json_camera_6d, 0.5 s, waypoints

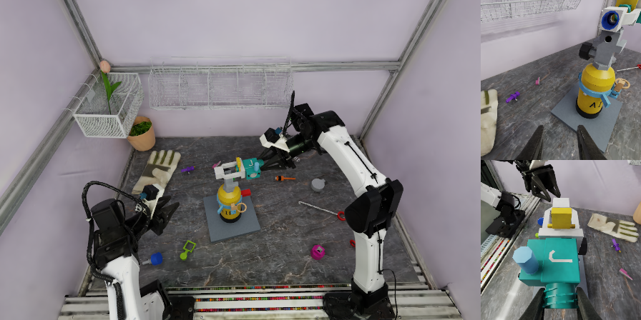R 68 11 741, -85 47 23, -25 -76 60, 33. L -212 131 729, 57 -40 72, 80 48 -36, 31. Camera 878, 0 -63 -77
{"right": {"position": [0.068, 0.011, 0.741], "rotation": [-0.453, -0.455, -0.767, -0.253, -0.759, 0.600], "gripper": 0.033}, "left": {"position": [-0.212, 0.131, 0.729], "rotation": [0.202, -0.780, -0.593, 0.798, 0.482, -0.362], "gripper": 0.031}}

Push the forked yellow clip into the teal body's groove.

{"right": {"position": [0.068, 0.013, 0.745], "rotation": [-0.453, -0.453, -0.768, -0.251, -0.761, 0.598], "gripper": 0.000}, "left": {"position": [-0.212, 0.131, 0.729], "rotation": [0.203, -0.779, -0.593, 0.798, 0.483, -0.361], "gripper": 0.032}}
